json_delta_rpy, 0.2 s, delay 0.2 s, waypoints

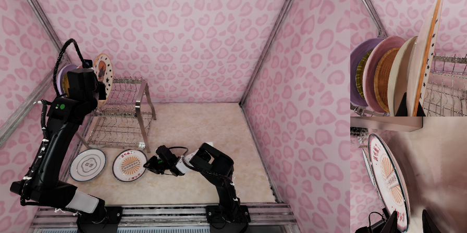R 230 102 26, 13 81 -58, -12 -57 -81, 32. L 404 286 471, 88 34 -33, 27 -93 -24, 7. Camera -122 -60 890, 64 0 -77, -1 -100 -1

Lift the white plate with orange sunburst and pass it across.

{"right": {"position": {"x": 3.1, "y": 16.4, "z": 0.8}, "rotation": {"roll": 0.9, "pitch": -1.1, "yaw": -0.1}}, "left": {"position": {"x": -6.2, "y": 3.8, "z": -2.3}, "rotation": {"roll": -2.4, "pitch": -1.7, "yaw": -0.5}, "grip": 0.00}}
